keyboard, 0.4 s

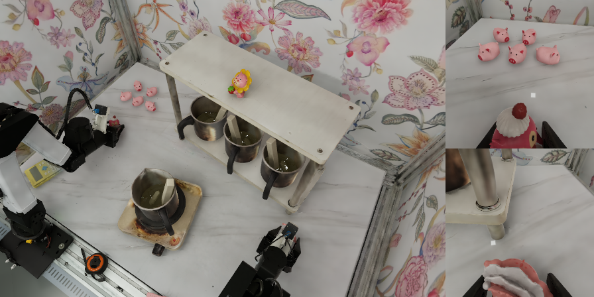R 188 839 246, 54 40 75, 81 0 -58, 55. L -392 844 651, 34 41 85, 93 -1 -37, 41. Camera 880, 0 84 55, 100 0 0

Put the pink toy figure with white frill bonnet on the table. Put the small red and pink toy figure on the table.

R> f1 x38 L> x41
